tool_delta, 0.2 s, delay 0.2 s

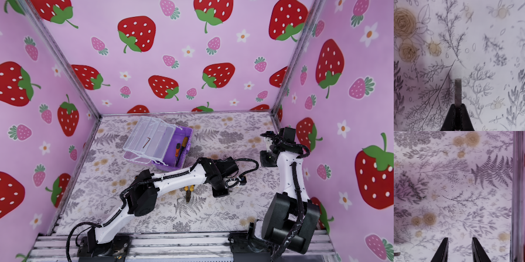R 287 748 425, 0 91 42, 100 0 1, 29. L 94 857 329, 30 95 1, 6 -1 -100, 6. Camera 900, -3 78 63, 100 3 0

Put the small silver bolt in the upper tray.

R494476504500498500501 L466470439506505484494
